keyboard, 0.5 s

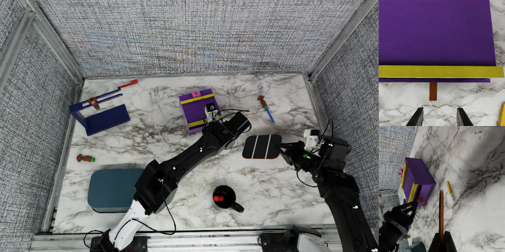R 319 761 289, -48 58 66, 50 80 -33, 4. L 86 824 385, -14 80 58, 96 -3 27, 35. Camera 914, 0 90 44, 100 0 0

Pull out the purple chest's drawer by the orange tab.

R> x4 L> f1 w1
